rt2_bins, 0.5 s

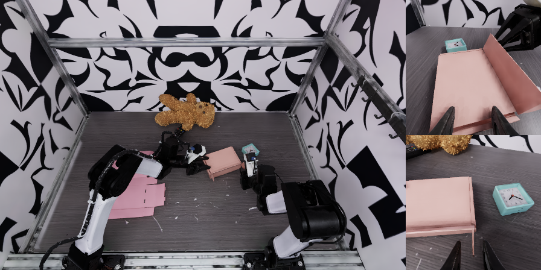R 352 -246 56, 83 24 -50, 29 -96 1, 26. L 389 -85 54, 12 -94 -31, -99 -12 -2, 45. Camera -120 -52 878, 63 -2 -78, -1 -100 1

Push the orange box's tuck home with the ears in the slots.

0 127 127 128 128 128 129 180 128 128 128 128 128 128 135
